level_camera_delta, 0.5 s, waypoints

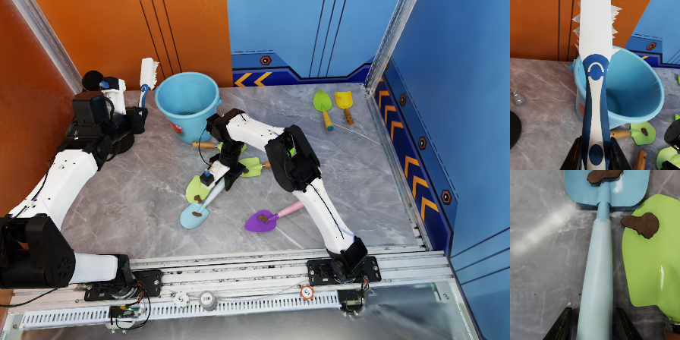R -104 859 482, -24 90 -37, -81 2 58, 34. L -321 630 584, 23 46 86, 96 -26 -12, 22. Camera 878, 0 85 53, 100 0 0

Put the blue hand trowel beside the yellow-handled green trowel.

R497497499502501501501 L500500500500500500478
